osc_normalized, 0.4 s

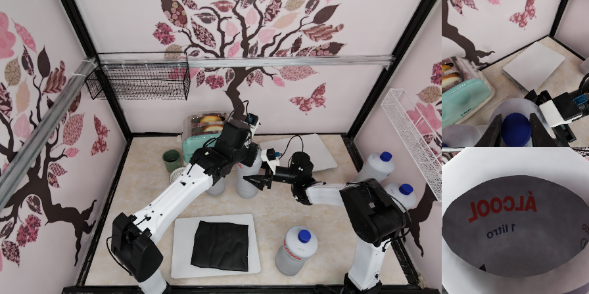R 385 -1 202, 24 97 -5, 97 -24 -5, 78. L 389 2 329, 71 -45 -54, -55 -84 -1, 30. Camera -128 87 918, 66 1 -75, -1 -100 -2

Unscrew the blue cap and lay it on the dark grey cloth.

[0.000, 0.001, 0.002, -0.001, -0.002, -0.220, 0.20, -0.006, 0.000, 0.033, 0.009, -0.009, 0.425, 1.00]
